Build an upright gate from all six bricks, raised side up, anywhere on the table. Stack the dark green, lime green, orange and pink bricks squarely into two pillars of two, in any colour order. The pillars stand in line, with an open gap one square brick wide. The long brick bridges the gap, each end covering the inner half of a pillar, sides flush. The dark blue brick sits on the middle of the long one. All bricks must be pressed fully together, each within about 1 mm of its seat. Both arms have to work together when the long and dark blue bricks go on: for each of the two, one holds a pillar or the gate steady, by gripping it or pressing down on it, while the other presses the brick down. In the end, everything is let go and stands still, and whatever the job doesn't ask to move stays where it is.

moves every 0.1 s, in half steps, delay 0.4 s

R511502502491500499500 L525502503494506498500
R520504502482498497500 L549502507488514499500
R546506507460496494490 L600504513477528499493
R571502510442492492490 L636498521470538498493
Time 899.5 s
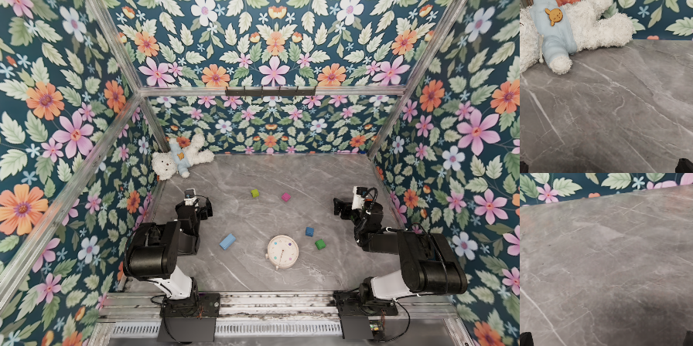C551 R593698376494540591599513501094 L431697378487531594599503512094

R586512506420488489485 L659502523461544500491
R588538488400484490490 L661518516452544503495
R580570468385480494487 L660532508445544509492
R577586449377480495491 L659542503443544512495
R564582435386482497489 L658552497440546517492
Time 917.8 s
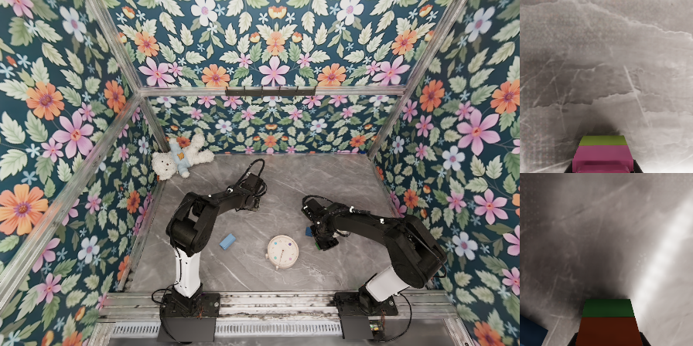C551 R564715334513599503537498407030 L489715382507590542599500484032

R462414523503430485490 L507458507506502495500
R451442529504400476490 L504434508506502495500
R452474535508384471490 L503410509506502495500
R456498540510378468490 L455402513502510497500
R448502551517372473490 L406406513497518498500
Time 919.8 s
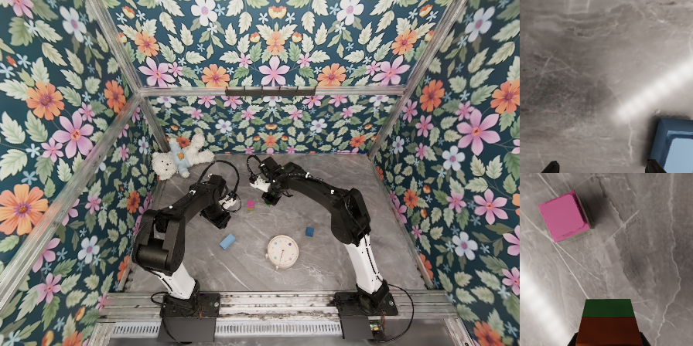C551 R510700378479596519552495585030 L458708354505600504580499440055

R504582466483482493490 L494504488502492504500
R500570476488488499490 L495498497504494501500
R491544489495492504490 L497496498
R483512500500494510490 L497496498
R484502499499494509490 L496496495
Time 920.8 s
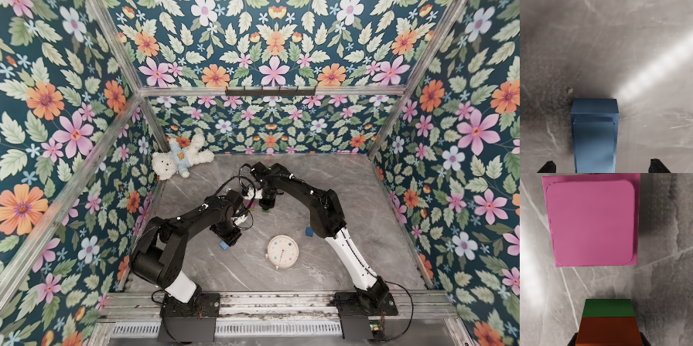C551 R507715379490599503519499598031 L468711338500600498576498435060

R494502488493496503490
R497500491
R498500492
R502500497
hold
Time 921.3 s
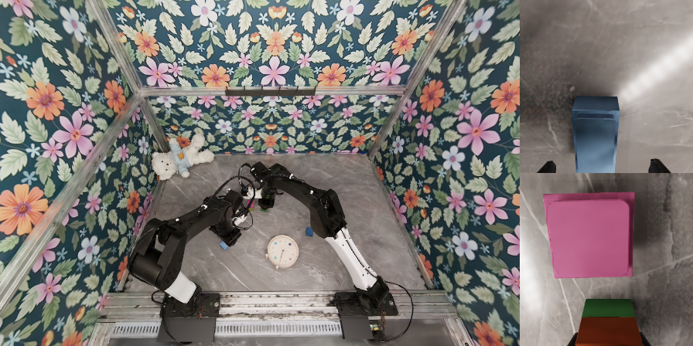C551 R505715379487599504518498598031 L468711338500600499576499435060

hold
hold
R499502504
R501506503
R502508501
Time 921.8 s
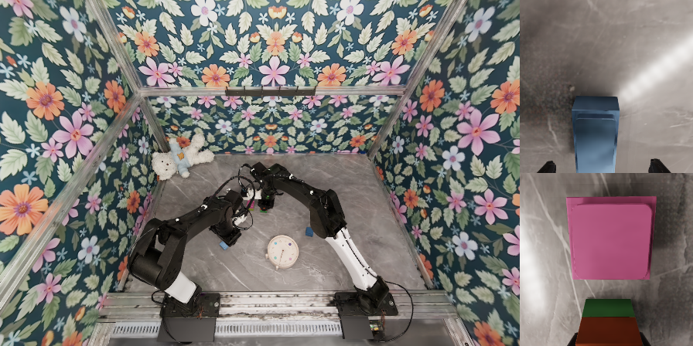C551 R505715378486599501516501599031 L468711338500600499576499435060

R502508501
R503506502
hold
hold
hold
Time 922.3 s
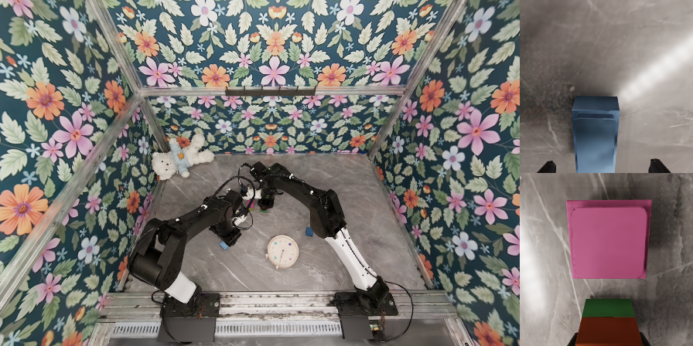C551 R505715378486599502516501599031 L468711338500600499576499435060

R501500503502500501525 L492508502500504500500
R502500501502500501525 L485518504499508502500
R501498503502500501522 L486532503499508502495
L489544505500508500495
R501486503 L493546507500504500495
R501476503 L494544508
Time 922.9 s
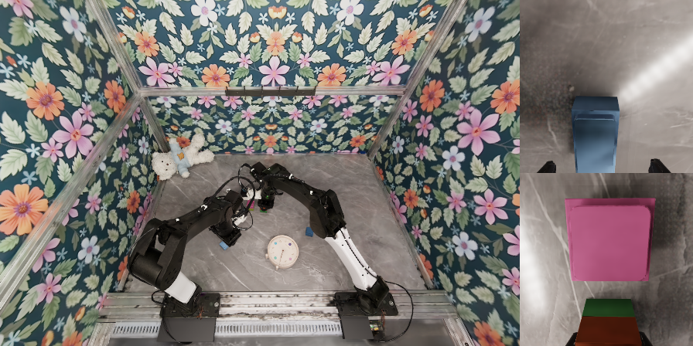C551 R505715378487599501516501599032 L468711338500600499576499435060

R489462516510500514500 L498530511
R477448530518500530500 L498518511
R467434545530498559500 L495512507
R456412557540496586500 L495512504
R456394564550492615507 L494512501
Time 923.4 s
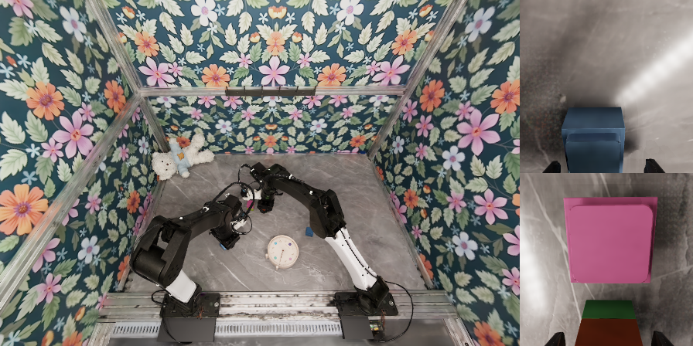C551 R505716378487599501516501599054 L466717337500600499574499432054

R452382569557490632507 L493512500
R454384549557484639507 L493510500
R457380531556478641500 L496504499
R464394509547478629505
R477400491540478622500
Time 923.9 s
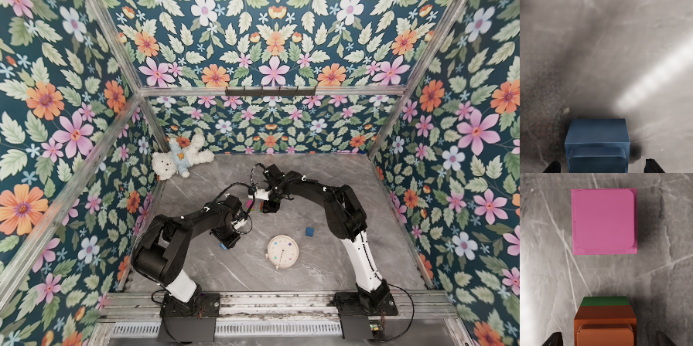C551 R506715379457590511518497598059 L467719338501600500574500432054

R485438483523482594500
R494492477502484567500
R500524476490488539500
R498522482488492518500
R495490494496494512500
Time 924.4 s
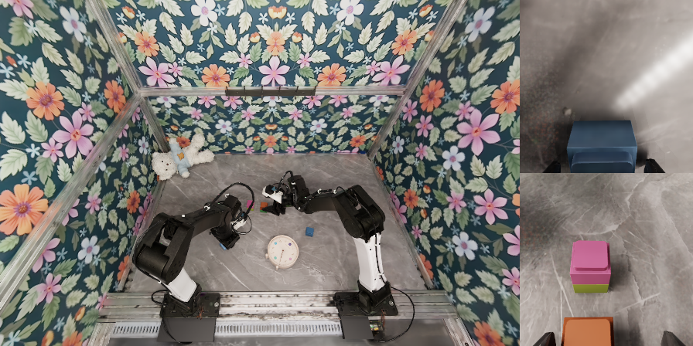C551 R505710381413545521520492598066 L466719338500600499573499432054

R497480498500496510500
R497484498502496508500
R498486499502496508500
R498488499500496507500
R498488499501498506500
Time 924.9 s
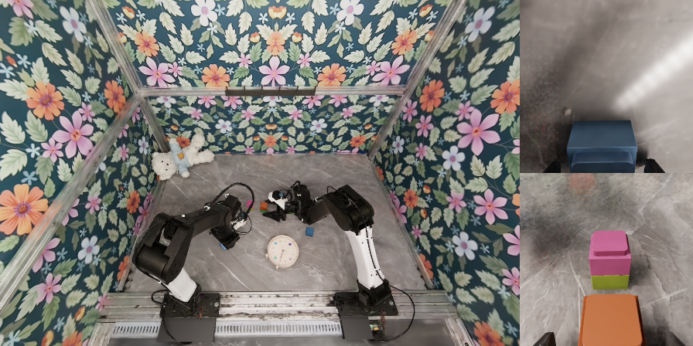C551 R505717377406530516517501598066 L466719338500600499573499432054

R500492500
R502496501
R502498501
hold
hold
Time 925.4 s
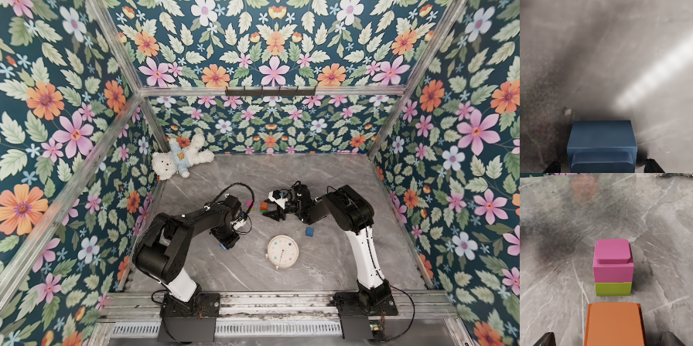C551 R505715377405528515516501599066 L466719338500600499573499432054

hold
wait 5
R500502500500500500460
R500502500500500500460
R500502500500500500460
R500500500500500500469
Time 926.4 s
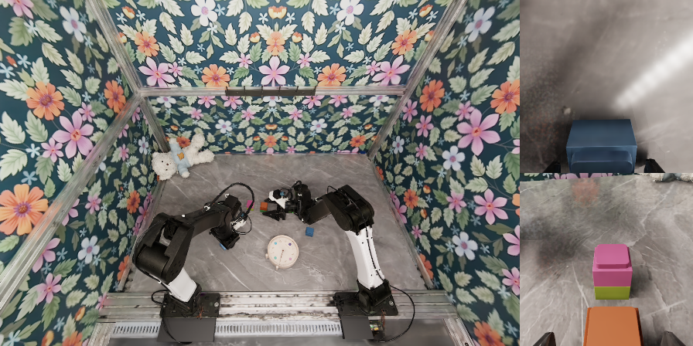C551 R505714377405527515516501599066 L466719338500600499573499432054

R501500503500500500469
R502500504500500500469
R502498504
R501498506
R501498506
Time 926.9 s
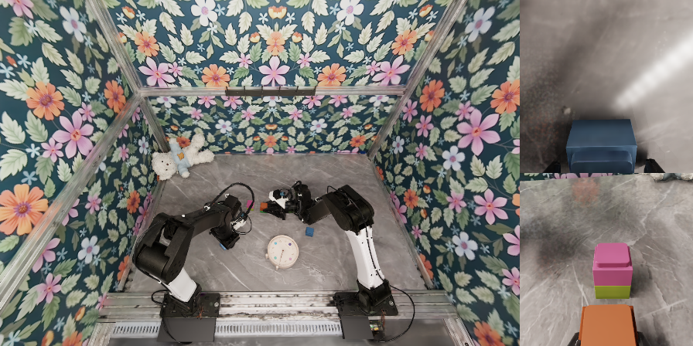C551 R505714377405527515516501599031 L466719338500600499573499432054

R499496504
R498498503
R498498503
R498498503
R498496503
R498498503
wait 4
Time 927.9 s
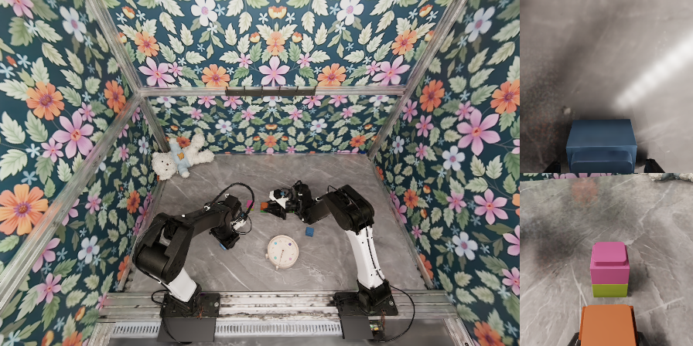C551 R505714378405527515516501599031 L466719338500600499573499432054

hold
L500500500500500500460
L500500500500500500460
L500500500500500500465
L500500500500500500470
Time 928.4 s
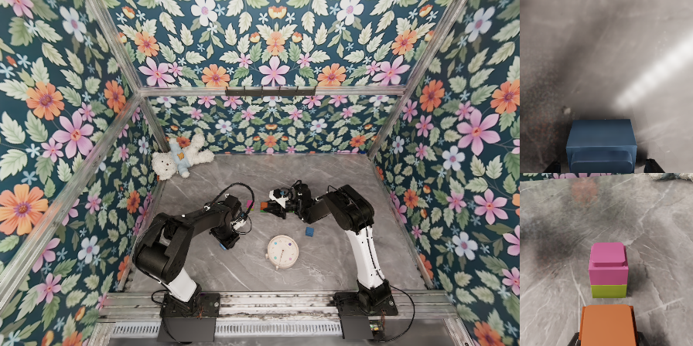C551 R505714378405527515516502599031 L466719338500600499573499432054

L500490500500500500470
L500482500500500500470
L501456503
L501432503
L510396517501476498490
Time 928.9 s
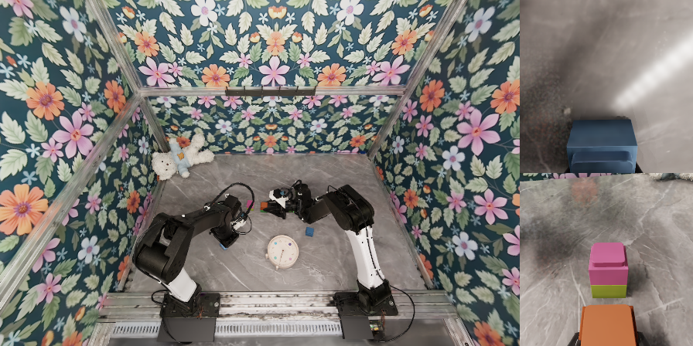C551 R505714378405527515516502599031 L466719338500600499573499432030

L518370530503452499490
L529400547499418502490
L534444550494394501490
L533494547486376503490
L536514549484368501490
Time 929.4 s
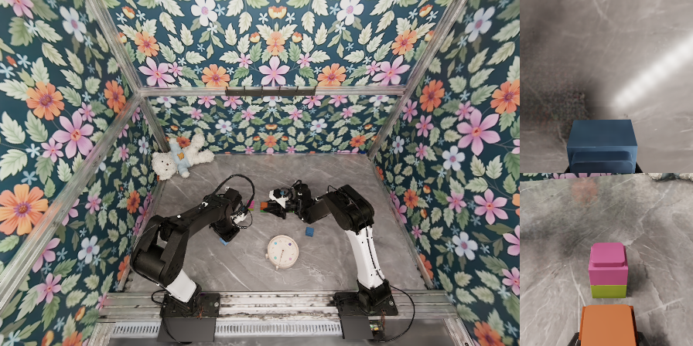C551 R505714378405527515516502599031 L467712340500600499574499433030

L544506560492364502490
L549496570497362501490
L550496571498362499490
L548500567496362499490
L546504563493360500490
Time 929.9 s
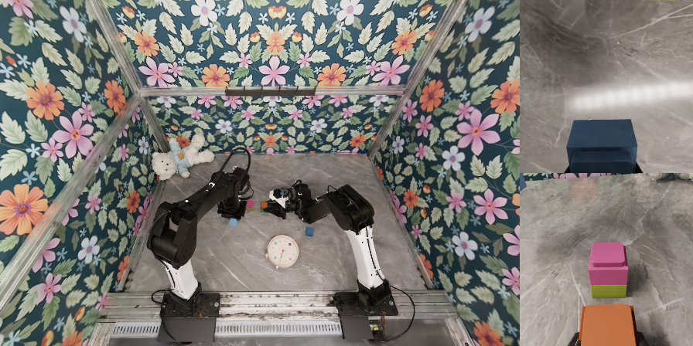C551 R505714378405527515516502599031 L474699355500600499599500486030

L547504562493360500490
L546506553491368499490
L543508544490376500490
L536518511490414500490
L532526481489446502490
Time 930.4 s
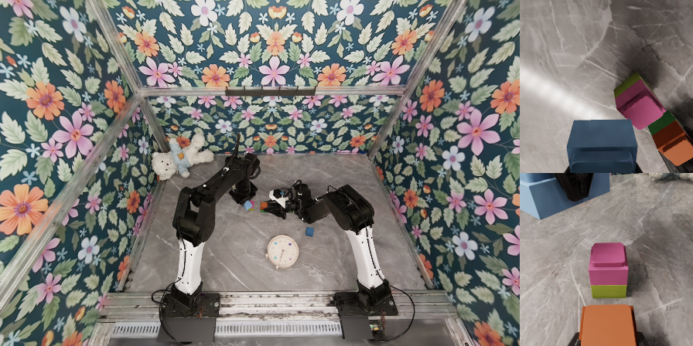C551 R505714378405527515516502599031 L484699374501600501578498563030

L526528462488472504490
L523528467489486502490
L514530473491492503490
L508532478491494503490
L504530483493496503490
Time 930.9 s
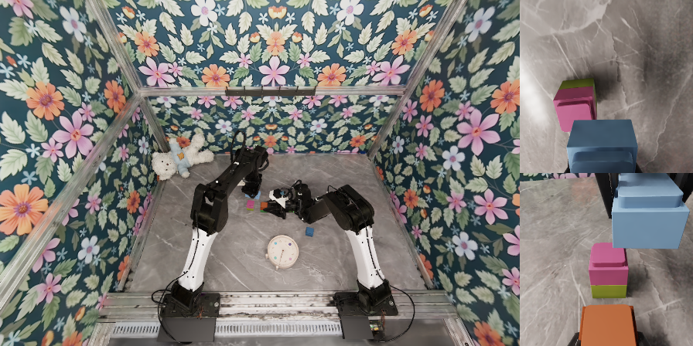C551 R505714378405527515516502599031 L492700385502600503525496597031

L505524486494496501490
L505522486494498501490
L505516489
L505516489
L505516489
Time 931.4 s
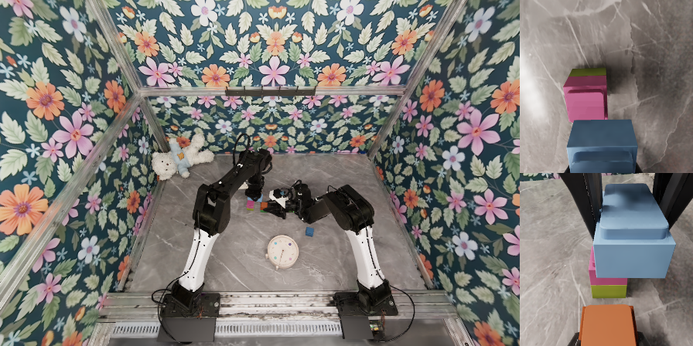C551 R505714378405527515516502599031 L495702382501600501519499598031

L505514489
L504510491
L502506497
L501504498
hold
hold
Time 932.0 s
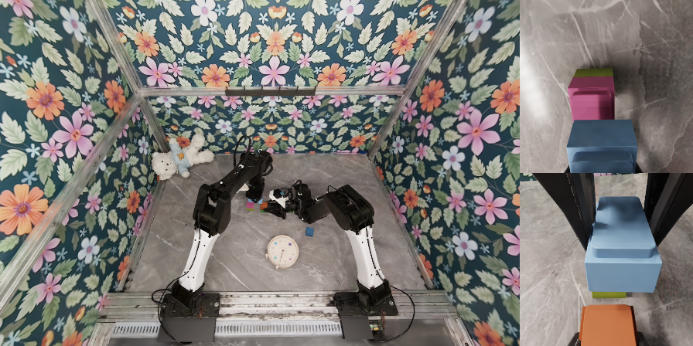C551 R505714378405527515516502599031 L496704381501600500519500598031

hold
L502504497
L507510493500498500490
L508514491
L509512494
L506504499
L504500501
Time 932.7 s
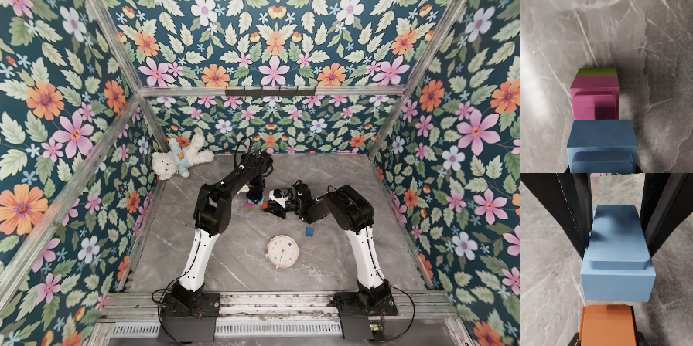C551 R505714378405527515516502599031 L496705381501600498518501598031

hold
L501500498
hold
hold
hold
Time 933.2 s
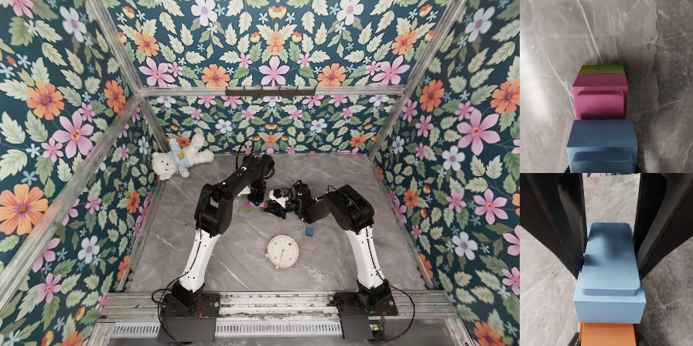C551 R505714378405527515516501599031 L497707380501600498518502598031

L501496498
L501496498
L500494500
L500494500
L500494500
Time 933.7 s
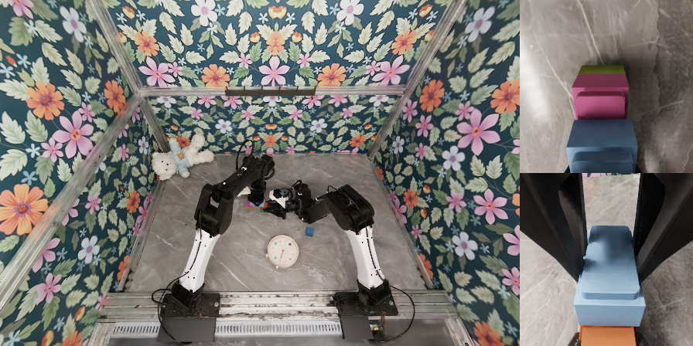C551 R505714378405527515516501599031 L497708379501600498518502598031

L500494500
L499494502
L501494503
L502494501
L500494500
L500494500
L500496500
L500502500500500500490
L498508499499500502490
L498516499496500502490
L498524496495500504490
L496530495494500505490
L496534495492500504490
L496534495492500504490
L496534495492500504490
L498520499496500502490
L501506503503500499490
L499506502
L500506500
L500506500
L500506500
L500506500
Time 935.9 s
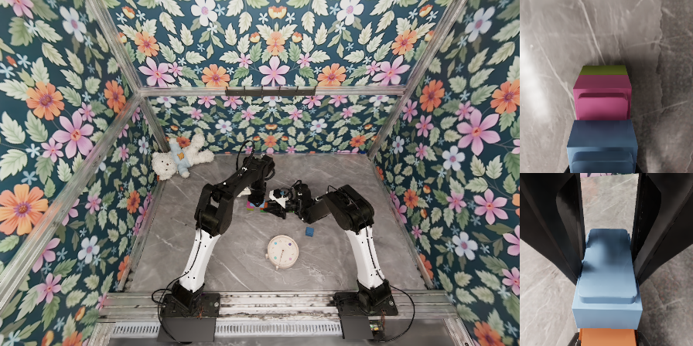C551 R505714378405527515516502599030 L498709379501600498518502598031

L500506500
L500506500
L500506500
L500504500
L500504500
L500504500
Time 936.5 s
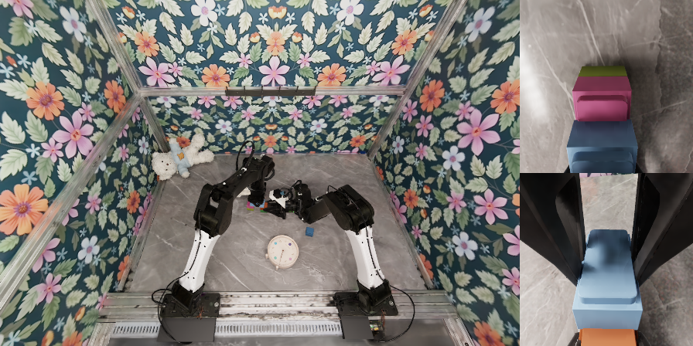C551 R505714378405527515516502599030 L498709379501600499518501598031

L500504500
L500504500
L498518499495500504490
L496534495492500504490
L496540495491500506490
L495544494488500506490
L496544492489500505490
L497536493491500503490
L499516497496500502490
L503496499501500498490
hold
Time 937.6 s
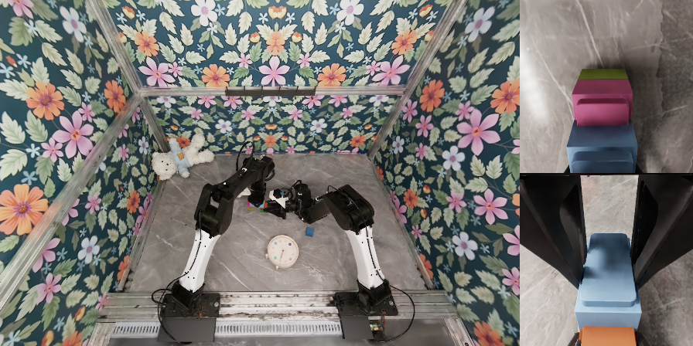C551 R505714378405527515516502599030 L497710379500600499517501598031

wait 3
R500498500500502500534
R500498500500502500534
R500498500500502500528
hold
R521490495
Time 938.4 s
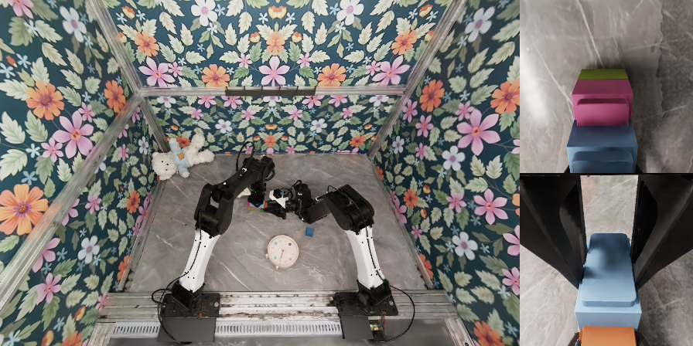C551 R505714378405527515516501599033 L497710379500600499517501598031

R542478492
R568454486496502485500
R585426486495500475500
R572428484497496473500
R554458474494494474500
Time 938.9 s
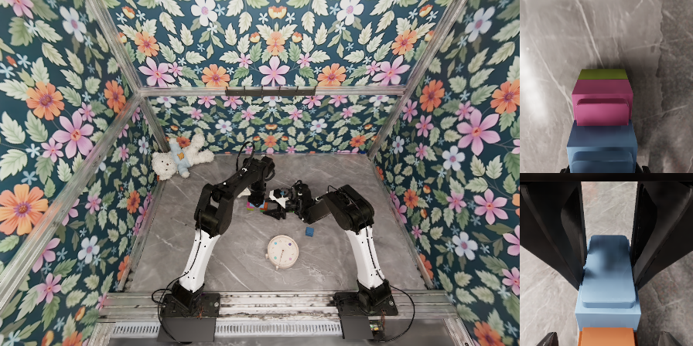C551 R505714378405527515516501599063 L497710379500600499517501598031

R530508467486492478500
R514530469484494484500
R508520478487496491500
R504506488493498495500
R501502491
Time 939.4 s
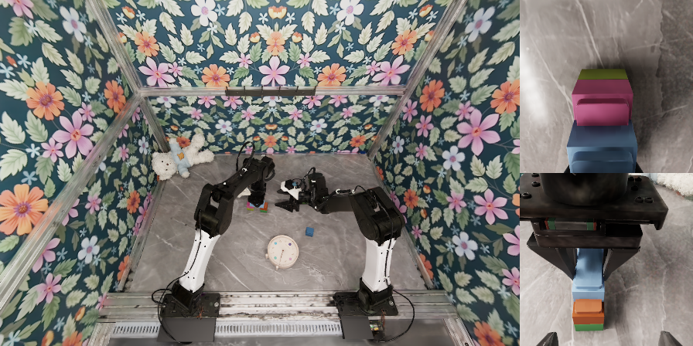C551 R519700379409536520520496598063 L497710379500600499517501598031

R500500493
R501496496
R499494497
R500492500
R499490502
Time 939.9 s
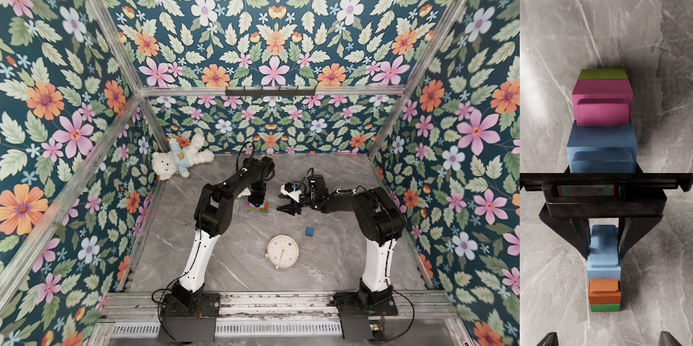C551 R520704376410541516518502598063 L497710379500600499517501598031

R499492502
R499494502
hold
hold
hold
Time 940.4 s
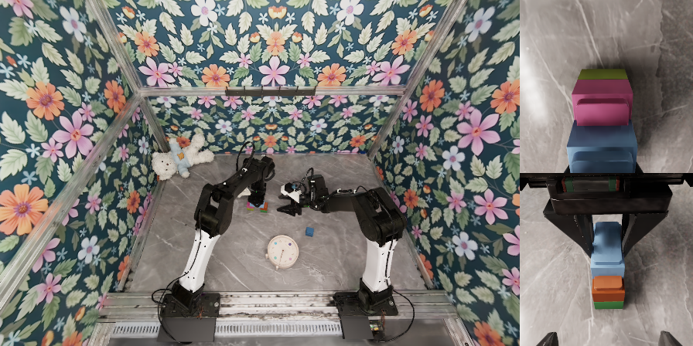C551 R520704376410542515517503598063 L497710379500600499517501598031

R508500496498510492500
R517502490497522483500
R537508472489548466500
R552522456478572451500
R568536450464590443500
R581542456456602440500
R597554458446610441500
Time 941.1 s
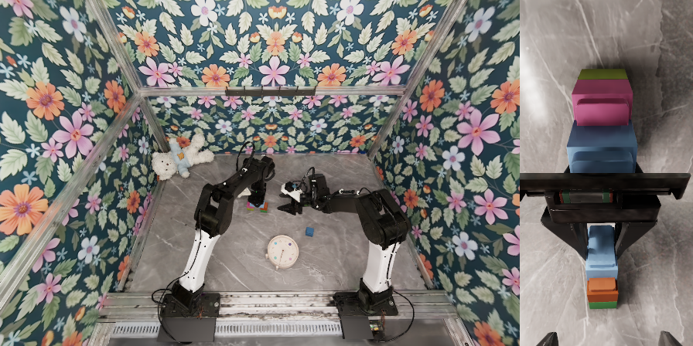C551 R521702376412544519521500598063 L497710379500600499517501598031

R609564451436614441500
R614562445430614447500
R612546444429614451500
R613540435425614461500
R611548424421612467500
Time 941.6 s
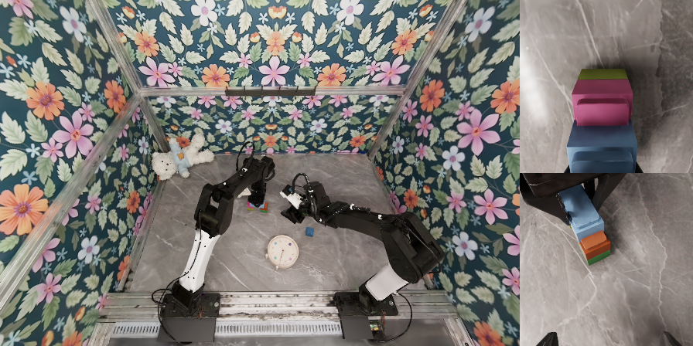C551 R529700366447573544565501576063 L497710379500600499517501598031

R605558415419604473500
R598558414422596480500
R577554431440574485500
R551552443455552491500
R528540459468530493500
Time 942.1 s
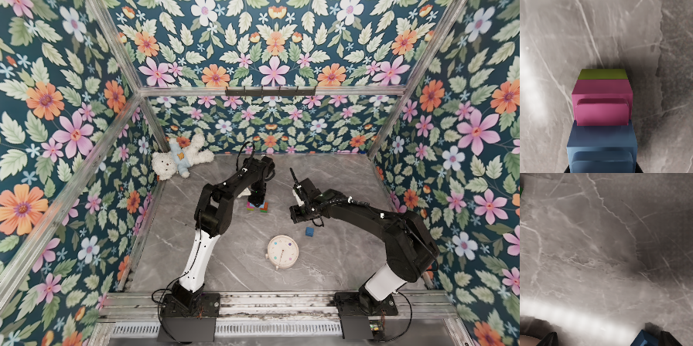C551 R541701359485593532596506528063 L497710379500600499517501598031

R517534468477518494500
R515528474483510493500
R515526479486508493500
R516524480486506493500
R516524480486506493500
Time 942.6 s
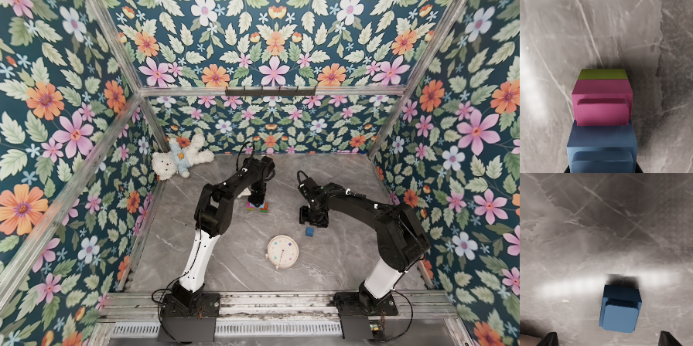C551 R552707352498600507599503486063 L497710379500600499517501598031

R514522483488504492500
R511514488492504494500
R508508491
R506504495
R504504498
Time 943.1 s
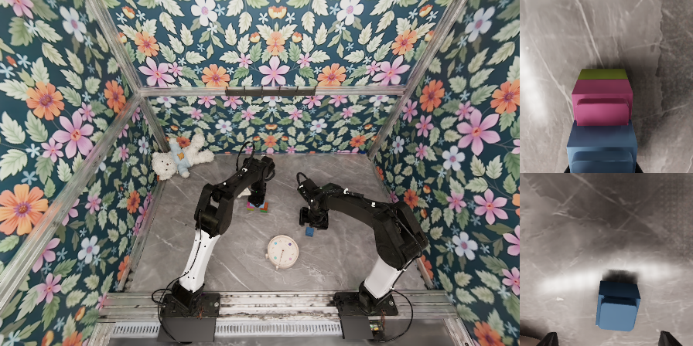C551 R553709350498600502598502482063 L497710379500600499517501598031

R502502497
hold
hold
hold
hold
L498492499
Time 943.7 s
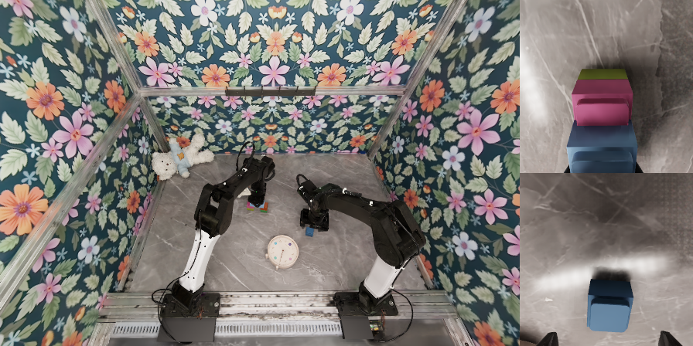C551 R554711348500600499598499480063 L497710379500600499517501598031

L497482501
L500458500500506500490
L501436498500510500490
L513432495500546500490
L520444485499580502490
L524470473497606505490
L526492469494620508490
L524504473494626508490
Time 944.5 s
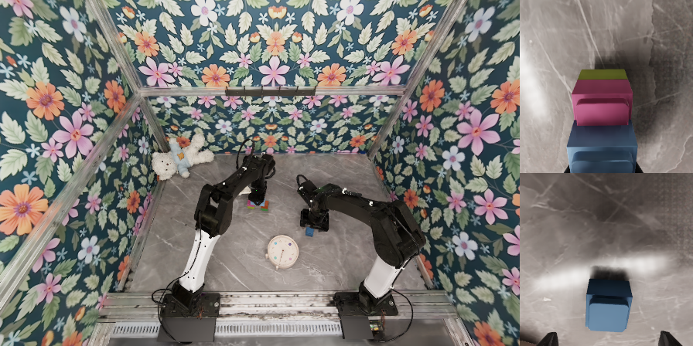C551 R554711348501600498598499480063 L499705380502600500520499598031

L525506481495628507490
L524512483497630505490
L525516485498632506490
L526516484498632506490
L529514486499632504490
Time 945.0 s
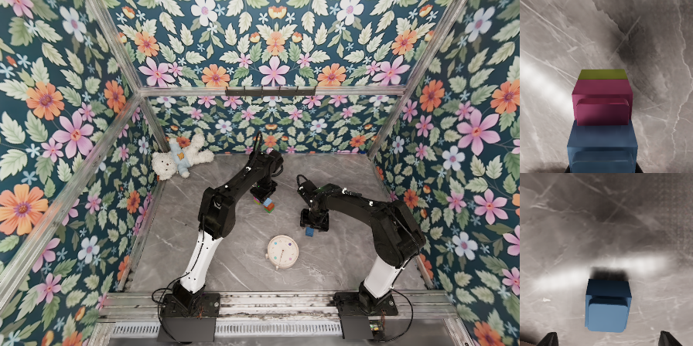C551 R554711348501600498598499480063 L505698376502600500574498567031

L530512489499632504490
L528512490499632504490
L528512490499632504490
L528514490501632506490
L527524489501630506490
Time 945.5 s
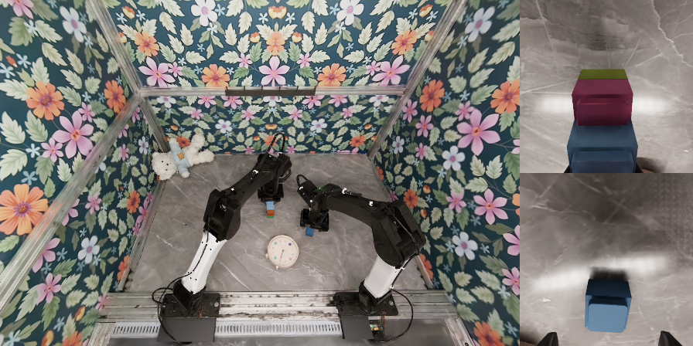C551 R554711348501600498598499480063 L511698372501600499600499503031

L527532489502628504490
L518552498502598504490
L509574504502568504490
L504570512502540504490
L505552518504522501490
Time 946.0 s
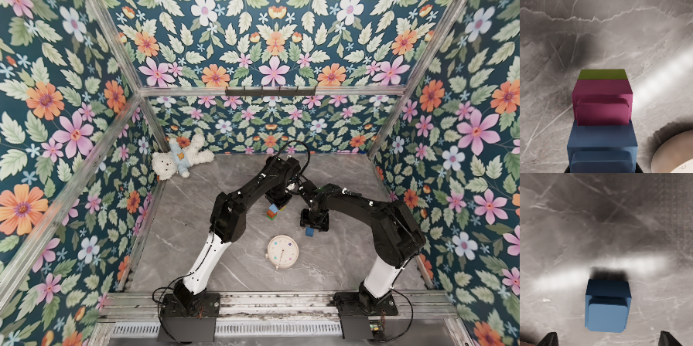C551 R554711348501600498598499480063 L518698368501600498573498431031

L510528524508512496490
L506522519506506499490
L503516517504504501490
L501512516
L501512516
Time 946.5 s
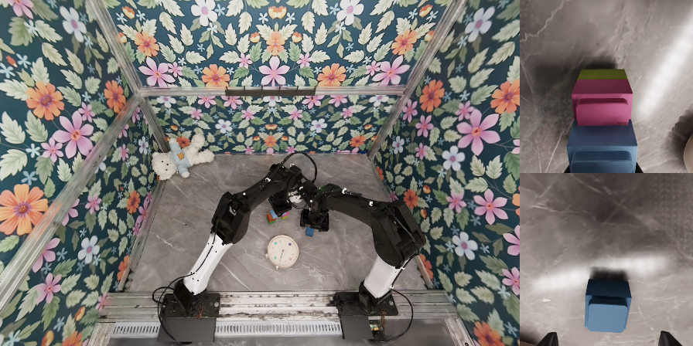C551 R554711348501600498598499480063 L520707365498600496538497408031

L503512514
L501510513
L500510510
L503506507
L502500504
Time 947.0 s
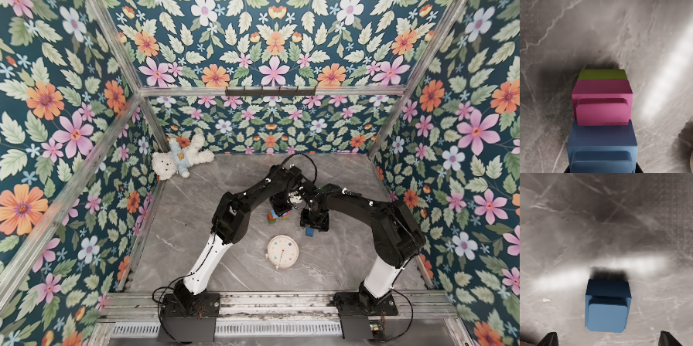C551 R554711348501600498598499480063 L521708366499600497536498407031

hold
hold
hold
L500500500500500500526
L500500500500500500526
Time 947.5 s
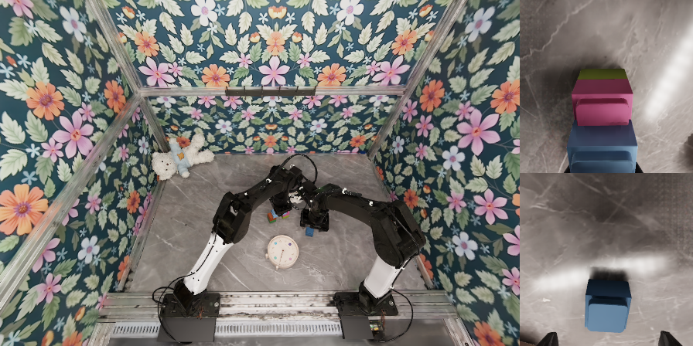C551 R554711348501600498598499480063 L521710367499600498535499406031

L500500500500500500523
hold
L500490500
L500482500
L498458499
L493440493498500499500
L500434507511500476500
